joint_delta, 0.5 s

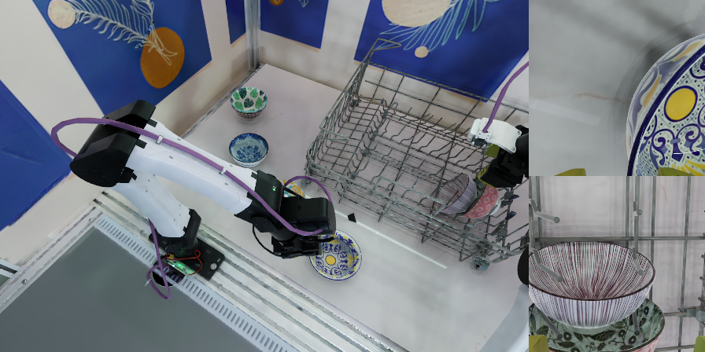R joints 7 127 139 -87 -13 -85, 462 -216 204, 22 26 -94, 97 3 23, 56. L joints -66 78 43 -32 -4 -95, 132 39 64, 22 -33 -92, 46 -79 40, 26. Camera -119 -10 707, 48 31 -82, 54 -84 -1

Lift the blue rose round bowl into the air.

R500500500500500500499 L578369514363515529512
